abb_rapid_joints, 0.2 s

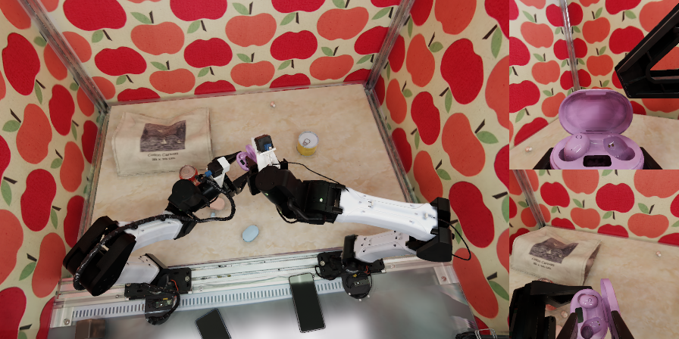R joints 70 68 66 -26 44 25, 225 -22 318, 87 36 -33, 36 -93 -7, 26. L joints -42 79 24 66 18 3, 250 2 254, 48 -86 19, -86 -50 -11, 59. Camera -164 3 977, 48 -3 -88, -10 -99 -2
T_ROB_R: MoveAbsJ [70.2,68.2,66.3,-26.4,43.7,24.8], vmax, fine, tool0;
T_ROB_R: g_MoveTo 25.6;
T_ROB_L: MoveAbsJ [-42.3,78.5,24.3,65.6,18.0,2.8], vmax, fine, tool0;
T_ROB_L: g_MoveTo 59.0;

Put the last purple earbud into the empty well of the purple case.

T_ROB_R: MoveAbsJ [66.6,60.6,67.6,-38.5,31.3,22.2], vmax, fine, tool0;
T_ROB_R: g_MoveTo 25.3;
T_ROB_L: MoveAbsJ [-42.5,78.7,24.5,64.8,17.6,2.8], vmax, fine, tool0;
T_ROB_L: g_MoveTo 45.2;
